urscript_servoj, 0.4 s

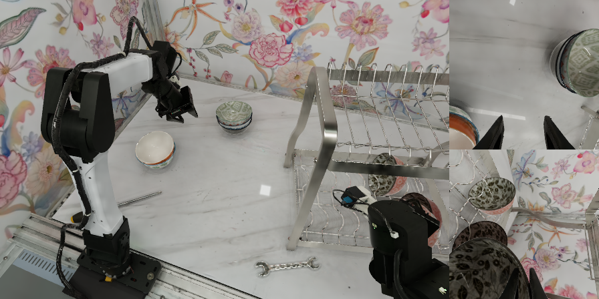R joints 44 41 26 -16 60 -59, 255 -265 209, 91 -32 -27, 24 -13 96, 12. L joints 7 107 86 -51 17 -25, 424 305 124, 32 -26 -91, 41 -83 38, 44. Camera -130 -29 717, 60 24 -76, 34 -94 -2
servoj([0.7717, 0.7219, 0.4459, -0.2845, 1.0415, -1.0272]) # right
rq_move(224) # right
servoj([0.1235, 1.8643, 1.4937, -0.8841, 0.3033, -0.4292]) # left
rq_move(137) # left

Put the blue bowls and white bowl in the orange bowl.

servoj([0.6630, 0.8305, 0.3596, 0.1353, 0.8551, -1.2666]) # right
rq_move(255) # right
servoj([0.0224, 2.0119, 1.7019, -0.9039, 0.2919, -0.5964]) # left
rq_move(136) # left
